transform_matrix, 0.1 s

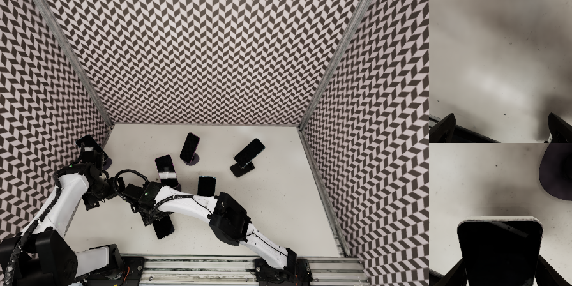R 183 173 63, 14 13 -98, 50 -87 -5, 71. L 225 356 122, 12 6 -99, 52 -85 2, 98. Camera -96 -47 869, 63 0 -78, 1 -100 1
right matrix: 0.856 0.497 0.142 0.183 0.481 -0.866 0.135 0.173 0.190 -0.047 -0.981 0.063; gripper: 0.071
left matrix: 0.844 0.522 0.124 0.225 0.519 -0.853 0.056 0.356 0.135 0.018 -0.991 0.122; gripper: 0.098

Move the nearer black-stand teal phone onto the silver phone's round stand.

right matrix: 0.848 0.520 0.103 0.174 0.517 -0.854 0.060 0.165 0.119 0.002 -0.993 0.042; gripper: 0.060
left matrix: 0.846 0.518 0.126 0.226 0.518 -0.855 0.036 0.354 0.126 0.035 -0.991 0.125
